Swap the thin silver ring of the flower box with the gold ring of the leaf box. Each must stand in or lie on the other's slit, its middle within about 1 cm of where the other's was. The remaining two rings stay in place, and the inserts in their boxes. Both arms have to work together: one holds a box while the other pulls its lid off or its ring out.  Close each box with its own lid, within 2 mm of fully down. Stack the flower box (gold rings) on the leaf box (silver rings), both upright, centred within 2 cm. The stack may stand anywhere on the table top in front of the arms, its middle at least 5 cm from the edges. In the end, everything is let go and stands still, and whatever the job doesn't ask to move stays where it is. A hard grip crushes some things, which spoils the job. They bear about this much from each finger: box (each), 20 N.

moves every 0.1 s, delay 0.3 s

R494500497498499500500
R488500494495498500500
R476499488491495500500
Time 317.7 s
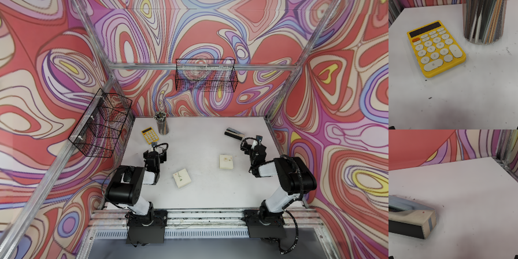C551 R599703387521530593597501477092 L437709374479541589597515516092

R465495483488493500500
R468495483489494500500
R469499482486495500500
R470502481483496500500
R468501481483496500500
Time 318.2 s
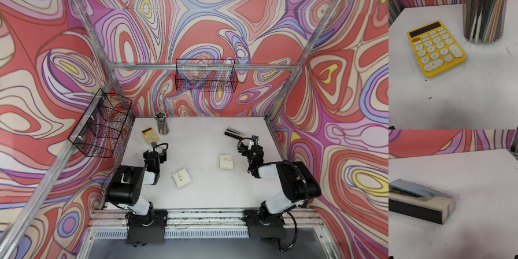C551 R590703383514537592599499485092 L437709374479541589597515516092

R467499479483496500500
R467501477482496499500
R469502477482496499500
R469500476483496498500
R469499476483496498500
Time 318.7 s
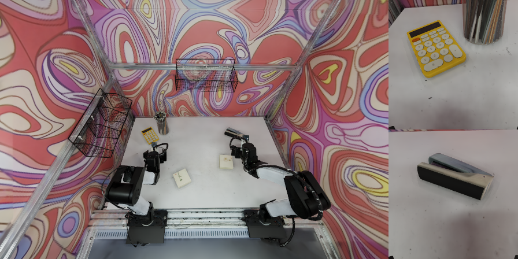C551 R575702377503554584600498497092 L437709374479541589597515516092

R469498476484496499500
R469498476484496499500
R468502475483496498500
R466505474481495498500
R465507473481495498500
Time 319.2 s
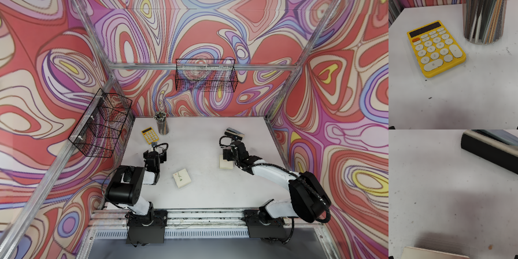C551 R559702369495569572600498509092 L437709374479541589597515516092

R465507473481495499500
R464506472482495499500
R476505479486497499500
R476504479486497499500
R474504478485496498500
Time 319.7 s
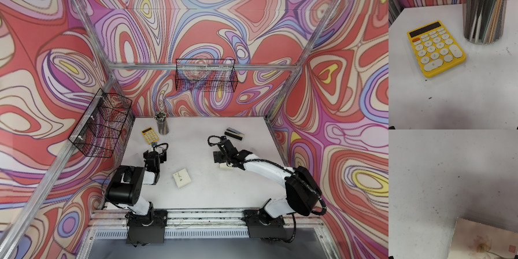C551 R543702361489582557598500519092 L437709374479541589597515516092

R464503476484494499500
R473503479487496499500
R475504477487496499500
R474505476486496498500
R464504475485494498500
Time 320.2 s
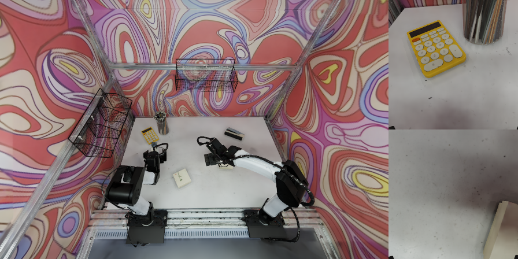C551 R529703355485590542596503527092 L437709374479541589597515516092

R473503479488496498500
R476504478487496498500
R475505477486496498500
R466505475485495498500
R474505478488496498500
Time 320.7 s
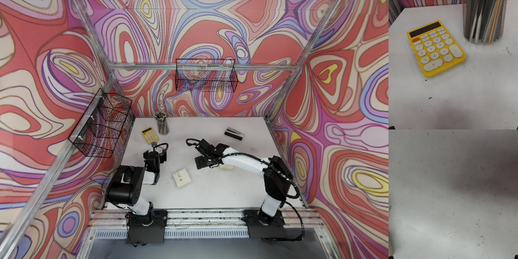C551 R517704349483594528594507533092 L437709374479541589597515516092

R476505475487495497500
R476504475486495497500
R469504476485495498500
R476505477487495497500
R483506477488496496500
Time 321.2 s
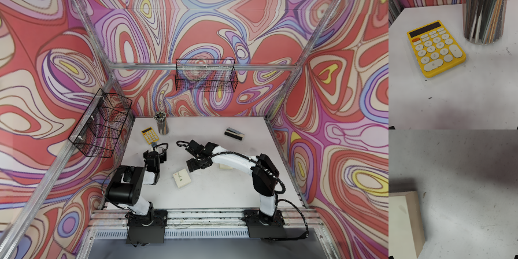C551 R504706343481597514592512538092 L437709374479541589597515516092

R487504479489497496500
R487503481490497497500
R489503483491497497500
R493504484492498496500
R495503486493498496500
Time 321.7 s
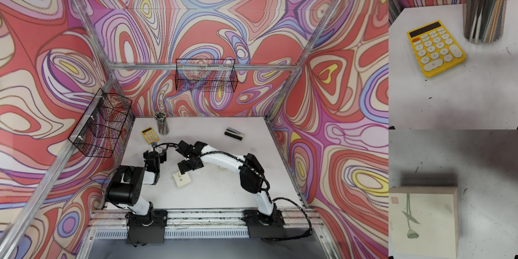C551 R493707338480598502589517542092 L437709374479541589597515516092

R496503487493498496500
R497503487494499496500
R497503488494499496500
R497504488494499496500
R498503489495499497500
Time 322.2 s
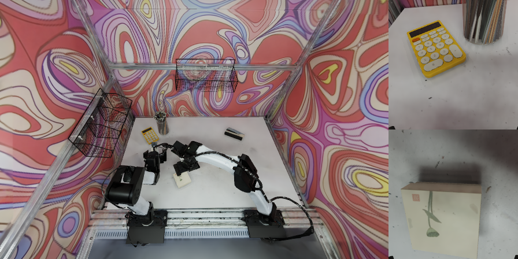C551 R488707335480598495588520544092 L437709374479541589597515516092

R502503490496499497500
R504503492497499497500
R504502493497500497500
R504502493497500497500
R504503493497500497500
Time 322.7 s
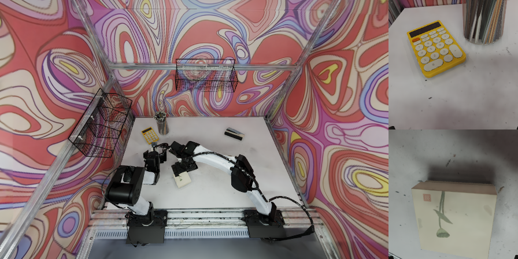C551 R485707333480598492587521544092 L437709374479541589597515516092

R503502494498500497500
R501502496
R500501498
hold
hold
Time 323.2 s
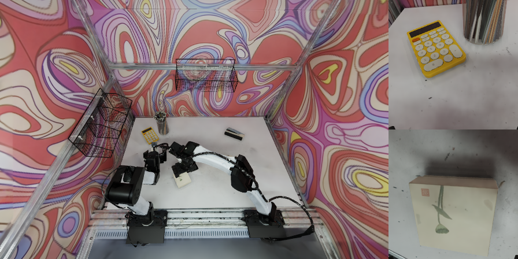C551 R486708332482598490587520544092 L437709374479541589597515516092

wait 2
R497507501500499501500 L499500500
R494513500 L497500500
R495520500 L496499500
R497525499 L495499500
R499527498 L494499500
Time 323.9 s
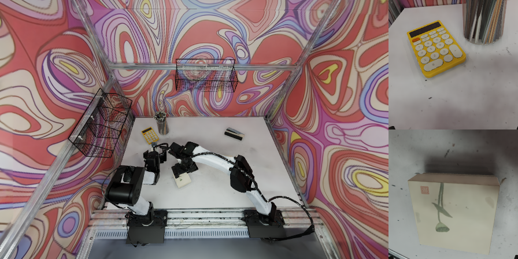C551 R486708331483598490588520544092 L437709374479541589597515516092

R499526499 L493498500
R497520500 L491498500
R497515500 L490497500
R495509498 L488496500
R494507495 L487495500
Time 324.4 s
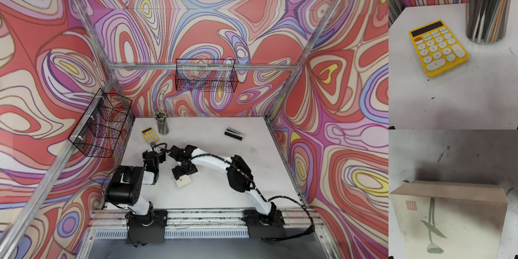C551 R486716331484598489588519544092 L436709374479541589598515517092

R493507494 L491495500
R492505494 L496496500
R492504497501499499500 L500497500
R494502499502499497500 L500498500
R497505500505499493500 L499498499
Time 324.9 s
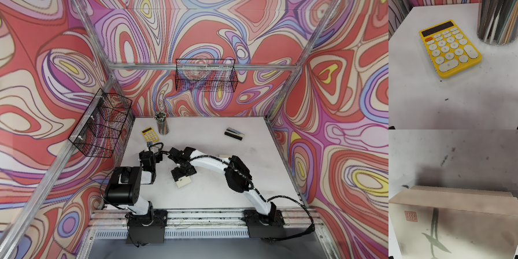C551 R484719330484598489587519545092 L431709374477541588597515518092

R501508500506500489500 L499497499
R504509500506500489500 L499498499
R507510501506500488500 L499499499
R510510502507501486500
R509507503507501488500
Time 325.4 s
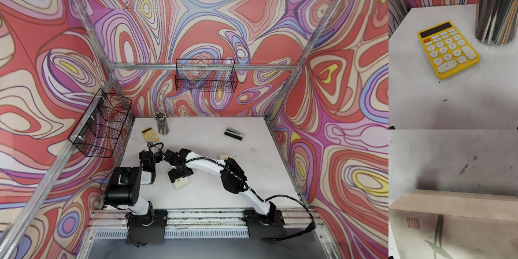C551 R480720329487599491587515546092 L431708374478541589597515517092

R509505503505501491500
R511503502503501493500
R508500504503501496500
R506501504503500497500
R505501504502500497500
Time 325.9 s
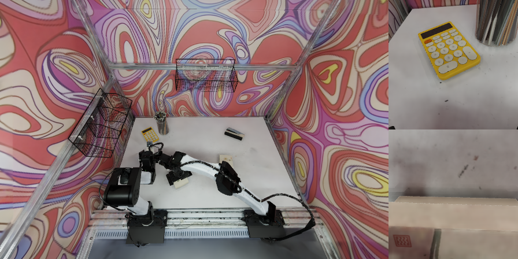C551 R480723329498600496588504547092 L431708374478541589597515517092

R505501503
R504501502
R503501502
R502501501
hold
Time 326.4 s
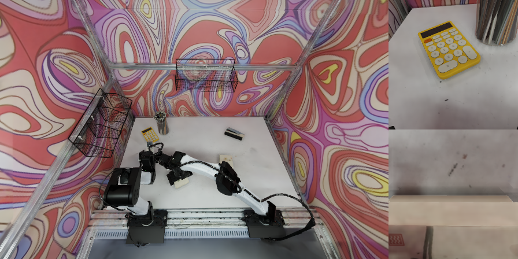C551 R481723329500600498588501547092 L431708374478541589597515517092

hold
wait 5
R499500500500500501495
R499500500500500501495
R499500500500500501495
R499500500500500501495
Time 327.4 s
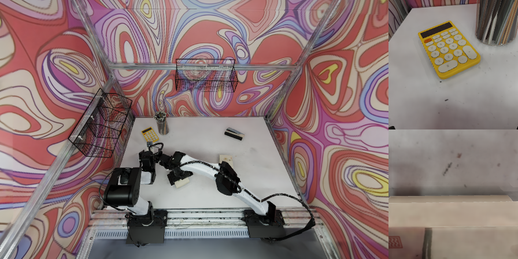C551 R482723330502600498588499547091 L431708374478541589597515517092

hold
hold
R500500499500500500508
R500499499
R500491500
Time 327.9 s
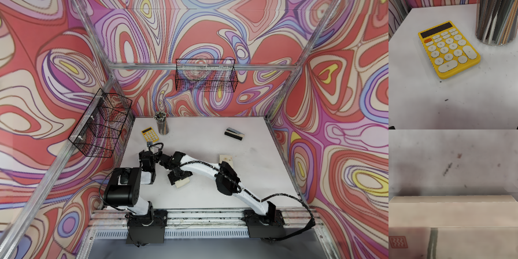C551 R482723330502600498588499547086 L431708374478541589597515517092

R500483500
R505476504499505501500
R510472507497510501500
R519478512494517500500 L506500497500502500500
R525477517492523502500 L511500495500504499500
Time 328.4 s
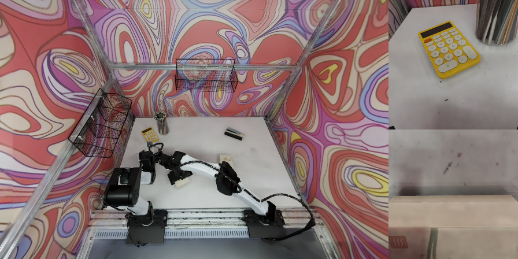C551 R482721330501600499588499547086 L431708374478541589597515517092

R525477518492525503500 L525500488499510499500
R523476516493525504500 L536500484498514498500
R511475511495520506500 L535501485498514498500
R509477508496519506500 L536503483497515498500
R509478508495518506500 L538506481496515498500
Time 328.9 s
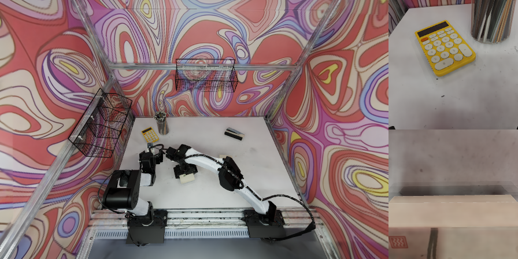C551 R491720336504599490596498526086 L434708371482541590598514513092

R510479508495518505500 L540507479495516499500
R511478511495519506500 L543506479496517499500
R513479514495520505500 L542507478495517499500
R512478512496520505500 L540508478495516499500
R511478512496520505500 L540507478495516498500
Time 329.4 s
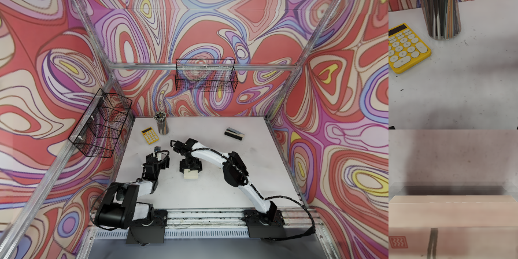C551 R497719340500599484600501504086 L449707364501541591599511493092

R512478510495519505500 L540508477495516498500
R511478511495519505500 L539508477494516498500
R512479512495519505500 L539508477494516498500
R512479512495520505500 L540507477495516498500
R512479510495519505500 L539508477495515498500
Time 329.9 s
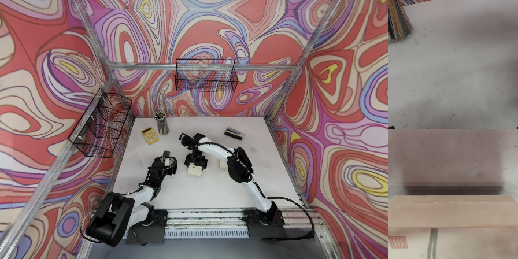C551 R505718346495597478598501480086 L465707356522543587595509471092

R512478511496519505500 L539507476495515498500
R512478511496519505500 L538505476495515498500
R511479511496519505500 L537504478496515498500
R511479511495519505500 L539504481497515497500
R511480511495519505500 L541505485497514497500
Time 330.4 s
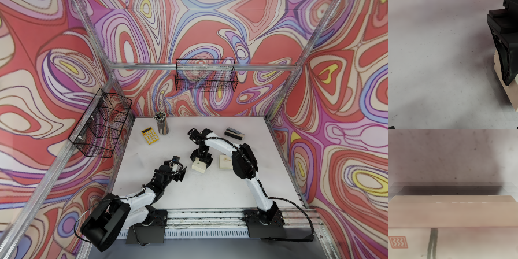C551 R512718351488596474590500457086 L481708348542546579587506450092

R510480510496517504500 L542503489498513496500
R506480506497513504500 L532495496501509495500
R501483503498509504500 L527491508504505493500
R499486501499506504500 L524493513505502492500
R498488501499505504500 L523497515505502493500
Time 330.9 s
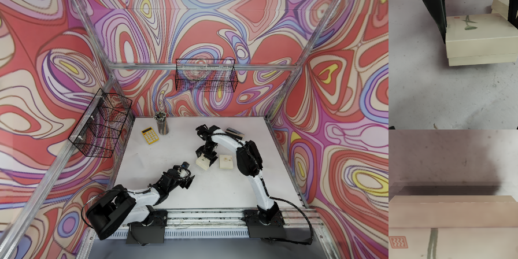C551 R518717356481594471579497438086 L494713339556551566575502434092

R498489500500504504500 L522494515506501492500
R498488502500504504500 L521489514507501492500
R499488502500504503500 L520487513507501492500
R498486503501504503500 L517489511506501493500
R499488502501504503500 L515492510505501494500
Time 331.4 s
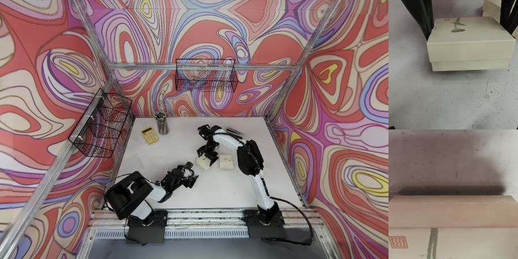C551 R519718357479593470575496434086 L500716341559548565573501432092

R500489502501504503500 L515495509504501495500
R500490503500503503500 L514495508503501496500
R500489503500503502500 L512494506503501496500
R500489502 L509494504502501497500
R500490502 L507497502
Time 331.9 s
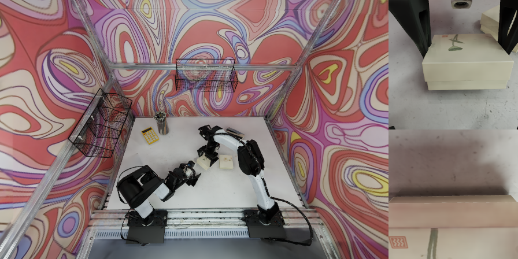C551 R519719357477593471574497432086 L503716344561543566573501432092

R500490502 L507498502
R500490502 L507498502
R500490502 L506499501
R500490501 L503499501
R499490501
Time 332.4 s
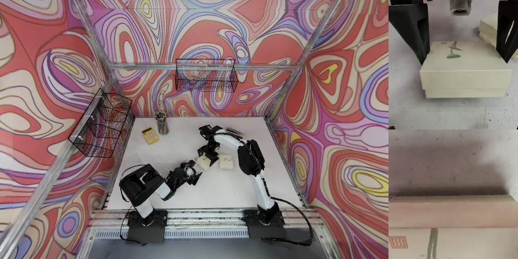C551 R519719357476592471573497431086 L505715346562540567573501431092

R498491500
R498493500
R498496499
R499499499
hold
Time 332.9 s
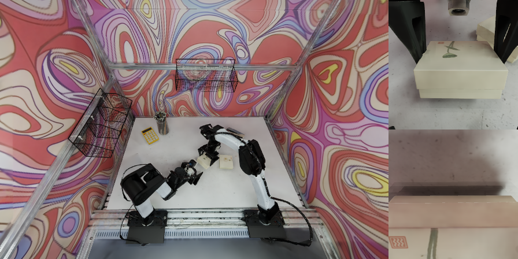C551 R520717358475593472571498430086 L506714346563540566572500431092

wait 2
L507506503500501499500
L514511507501501498500
L513510507
L513504509502501497500
L511496511503500496500
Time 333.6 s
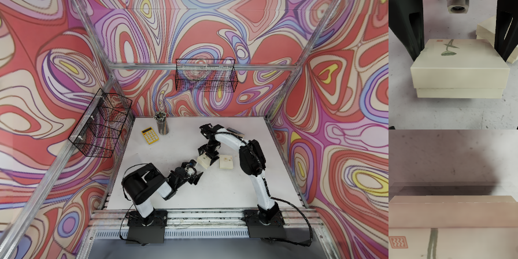C551 R520716358474592472571498430086 L507716346564540566572500431092

L510497510503500497500
L508500507
L506502505
L505503506
L504503505
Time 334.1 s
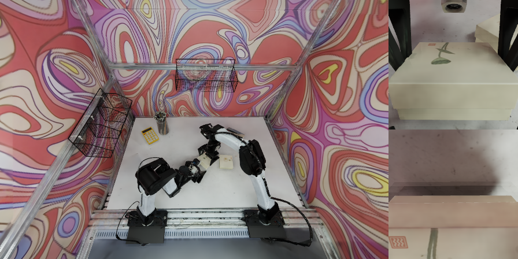C551 R520716358474592472571498430086 L512719350565538566571499430092

L504504504
L504503505
L504503505
L502503503
L500503500
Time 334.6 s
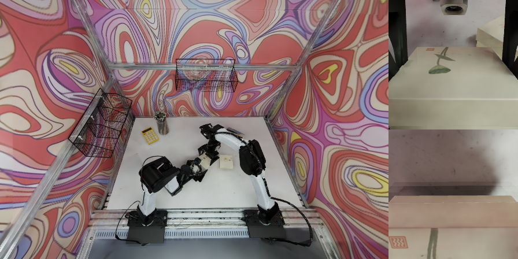C551 R520716358474592472571498430086 L514719352565538566571499430092

L499503499
L499502499
L499502500
hold
hold
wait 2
